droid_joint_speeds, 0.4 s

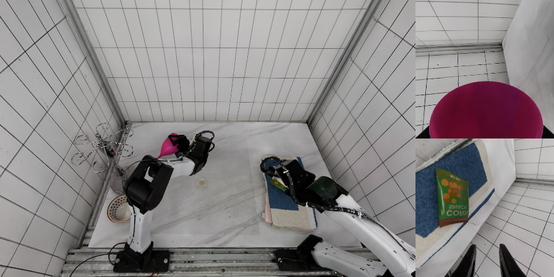R joints 34 56 53 -61 44 -37, 236 -284 219, 65 -39 -65, 57 -32 76, 27. L joints -31 115 68 10 -76 54, 455 219 157, 66 73 -15, -11 -11 -99, 80. Camera -126 63 879, 65 -1 -76, -1 -100 0

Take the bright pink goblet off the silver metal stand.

[0.00, 0.00, 0.00, 0.00, 0.00, 0.00, 0.70, 0.24, 0.05, -0.06, 0.68, 0.26, -0.82, 0.20]
